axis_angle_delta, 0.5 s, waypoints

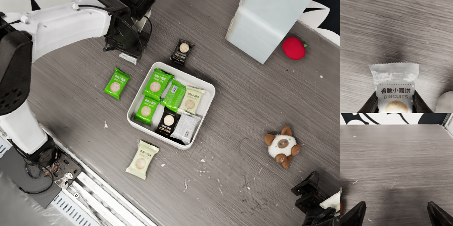R 378 -308 52, 87 -5 -49, -5 -100 2, 85. L 373 315 34, 17 7 -98, 23 -97 -2, 39. Camera 145 5 763, 19 15 -97, 62 -79 0

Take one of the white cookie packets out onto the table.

right position: 0.0 0.0 0.0
left position: 0.3 -0.2 -0.1; rotation: -0.70 -0.63 -0.35 1.4; gripper: 3.7
